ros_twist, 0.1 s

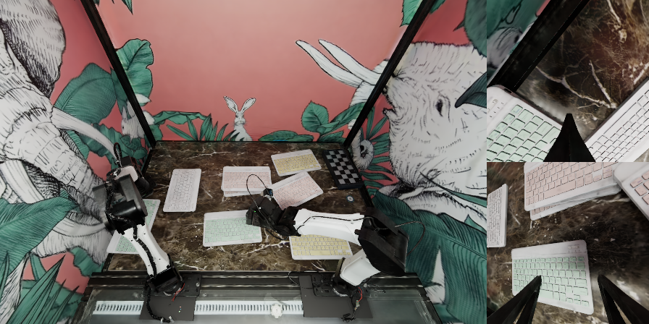R 239 -5 72, 49 32 -81, 0 -93 -37, 80. L 375 492 28, 24 2 -97, 66 -73 15, 0. Camera -132 60 869, 64 -1 -77, 0 -100 1

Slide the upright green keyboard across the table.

right_twist: {linear: {x: 0.000, y: 0.000, z: 0.000}, angular: {x: 0.00, y: 0.00, z: 0.00}}
right_gripper: {position: 0.080}
left_twist: {linear: {x: 0.002, y: 0.005, z: 0.006}, angular: {x: 0.00, y: 0.00, z: 0.00}}
left_gripper: {position: 0.000}
